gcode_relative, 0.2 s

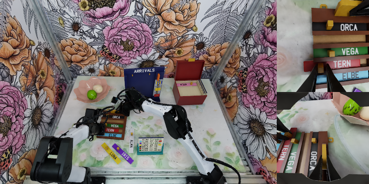R 418 179 33, 6 78 -63, 100 -8 0, 10. L 292 267 26, 43 -13 -89, -13 -99 8, 19. Camera -140 58 887, 65 -2 -76, -1 -100 2

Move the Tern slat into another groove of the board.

T1 G91 G1 X0.0 Y0.0 Z0.0 A0.0 B0.0 C0.0 S0.0
T2 G91 G1 X-0.8 Y-14.7 Z-0.6 A-0.4 B0.1 C0.0 S18.6
